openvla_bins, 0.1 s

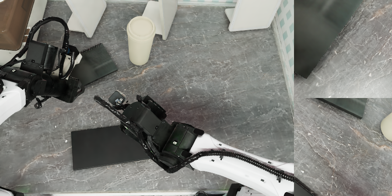R -32 34 759, -34 -34 88, 67 -75 -3, 65. L -214 -29 819, 33 4 94, 89 32 -32, 31. Camera 851, 7 -38 -92

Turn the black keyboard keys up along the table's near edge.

122 147 129 141 145 109 155 141 132 128 111 137 133 52
